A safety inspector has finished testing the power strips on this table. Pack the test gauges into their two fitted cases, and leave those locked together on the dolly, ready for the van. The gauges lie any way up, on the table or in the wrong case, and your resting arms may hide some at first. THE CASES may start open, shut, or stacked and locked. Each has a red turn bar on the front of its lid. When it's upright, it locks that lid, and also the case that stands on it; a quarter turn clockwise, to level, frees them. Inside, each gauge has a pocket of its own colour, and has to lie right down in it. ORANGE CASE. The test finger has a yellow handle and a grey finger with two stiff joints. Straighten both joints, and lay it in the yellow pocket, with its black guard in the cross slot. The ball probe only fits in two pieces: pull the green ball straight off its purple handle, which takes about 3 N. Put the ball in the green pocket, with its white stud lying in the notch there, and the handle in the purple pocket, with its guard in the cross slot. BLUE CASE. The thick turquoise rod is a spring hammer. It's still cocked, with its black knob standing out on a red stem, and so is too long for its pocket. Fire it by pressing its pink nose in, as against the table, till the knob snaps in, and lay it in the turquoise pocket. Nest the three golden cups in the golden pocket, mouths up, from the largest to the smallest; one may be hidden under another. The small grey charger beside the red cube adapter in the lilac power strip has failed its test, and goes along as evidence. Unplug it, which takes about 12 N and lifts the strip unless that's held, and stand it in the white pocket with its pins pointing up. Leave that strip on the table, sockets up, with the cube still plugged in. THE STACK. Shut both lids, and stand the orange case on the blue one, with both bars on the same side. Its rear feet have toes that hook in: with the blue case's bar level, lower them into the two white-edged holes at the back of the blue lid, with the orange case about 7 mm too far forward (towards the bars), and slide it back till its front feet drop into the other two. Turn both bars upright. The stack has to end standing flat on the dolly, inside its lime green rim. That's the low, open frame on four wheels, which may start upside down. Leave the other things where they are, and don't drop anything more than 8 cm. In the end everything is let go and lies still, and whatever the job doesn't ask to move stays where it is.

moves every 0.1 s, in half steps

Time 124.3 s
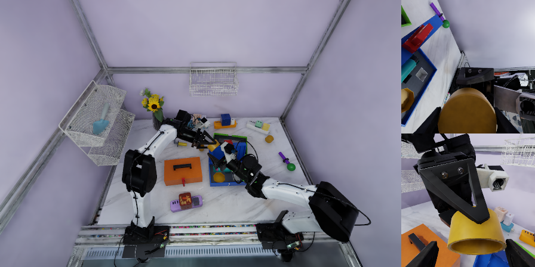C550 R514657364430497571571490570077 L514655367594525477518406470056

R498484504505500504500
R499494502
hold
hold
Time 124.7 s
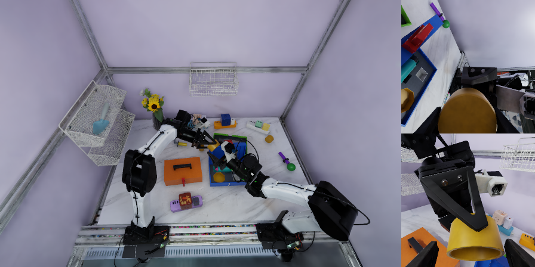C550 R514656364430495571571489570077 L514655367594525477518406470056

hold
hold
R500500500500500500463
R500500500500500500463
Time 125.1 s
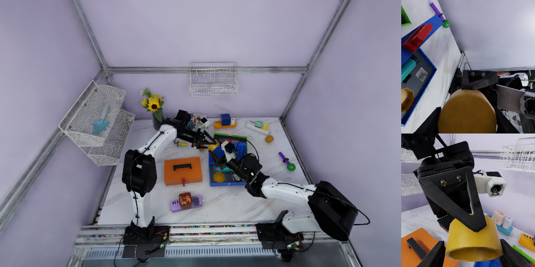C550 R514655365430495571571489569058 L514655367594525477518406470056

R500500500500500500480
R497500497500498500486
R497500497500498500486
R499502497500498500486
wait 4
L500500500502500501516
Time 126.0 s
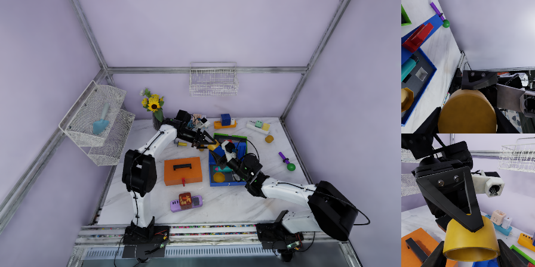C550 R514655365430495571571489569055 L514655367594525477518406470057

L500500500500500500516
L472494506502500501513
L443486512
R503516497501492477490 L409492506503492514500
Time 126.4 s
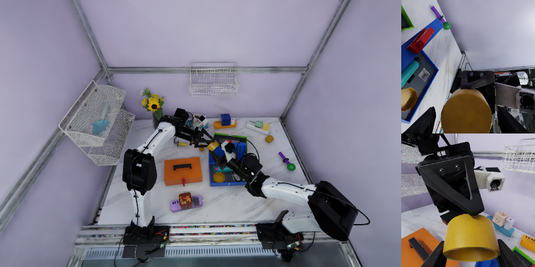C550 R514655364428495570570489571055 L510653369594526479518408466070

R503530493504480454490 L388508489504486528500
R503542486505470435490 L378532455506478548500
R503540482509462426490 L376536432513474564500
R501548472508458421490 L372532422522470574500
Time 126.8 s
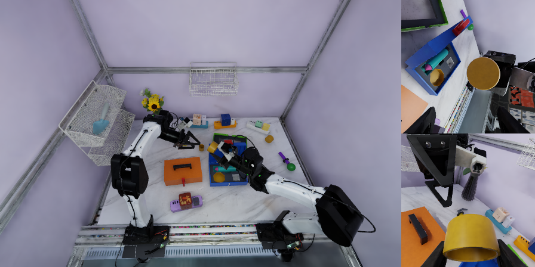C550 R514658364421513561555468578055 L491657366588546493541416466070

R502564468504456415490 L368532431527468578500
R506574464503454413490 L364548441526464580500
R511576463501454412490 L360562447521460580500
R515582463502456410490 L399550467513470559500
